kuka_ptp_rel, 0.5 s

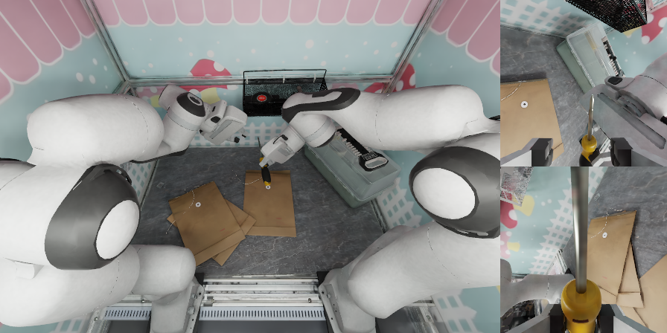R joints 38 -6 -16 -138 56 111 -7, 364 -16 295, -37 71 -60, 49 -40 -77, 23. L joints -1 -16 -12 -138 -63 116 82, 433 73 370, -1 -79 -62, -27 -59 76, 43. Camera -127 37 887, 63 0 -78, 0 -100 -1

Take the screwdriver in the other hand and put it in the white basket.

R: GRIP(0.0)
L: PTP_REL {A1 -0.64, A2 -0.03, A3 0.51, A4 -0.01, A5 0.09, A6 0.19, A7 0.30}
L: GRIP(42.8)
